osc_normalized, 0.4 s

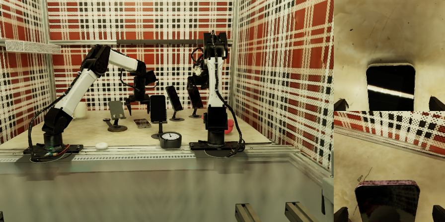R 537 -304 167, 74 30 -59, 36 -93 -3, 89. L 399 13 59, 24 5 -97, 26 -97 1, 89. Camera -896 -86 338, 98 -4 -21, -4 -100 -1

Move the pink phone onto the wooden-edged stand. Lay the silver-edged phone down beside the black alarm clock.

[-0.001, 0.000, -0.002, 0.000, 0.002, 0.000, -1.00, 0.001, 0.002, 0.003, -0.003, -0.001, 0.008, -1.00]
